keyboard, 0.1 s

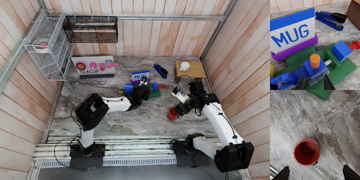R 290 807 403, -23 92 32, 74 -5 67, 84. L 75 838 547, 28 51 82, 95 0 -32, 28. Camera 950, 2 84 54, 100 -2 0

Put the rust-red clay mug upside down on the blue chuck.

R> d1 f7 s3 k1 q1
